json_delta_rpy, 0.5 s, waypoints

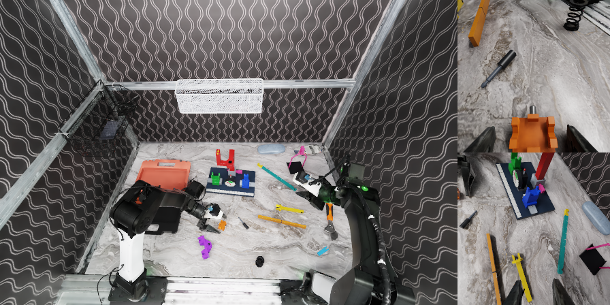R 298 -287 224, 52 54 -66, 84 -47 27, 29. L 245 23 15, -30 -82 -49, -94 35 -1, 70. Camera -82 -44 870, 66 4 -75, 3 -100 -3

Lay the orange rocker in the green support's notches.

{"right": {"position": {"x": -0.1, "y": 0.1, "z": 0.1}, "rotation": {"roll": 0.1, "pitch": 0.1, "yaw": 0.2}, "grip": 0.30}, "left": {"position": {"x": -1.9, "y": 0.2, "z": -2.8}, "rotation": {"roll": 1.1, "pitch": -0.1, "yaw": 0.1}, "grip": 0.69}}
